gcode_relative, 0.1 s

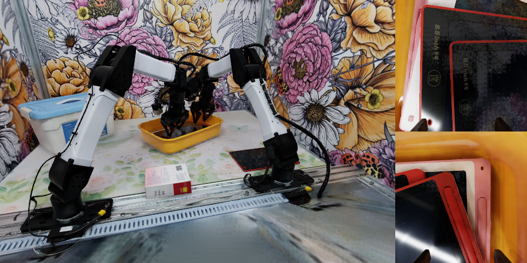R 481 -158 57, 23 17 -96, 43 -90 -6, 59. L 337 -10 72, 30 8 -95, 68 -72 15, 60. Camera -489 86 411, 90 -22 -39, -23 -97 0

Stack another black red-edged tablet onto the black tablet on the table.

T1 G91 G1 X0.8 Y0.0 Z-3.2 A-0.1 B-0.3 C-0.1 S58.8
T2 G91 G1 X0.2 Y0.0 Z-4.0 A0.1 B-0.2 C-0.1 S60.1
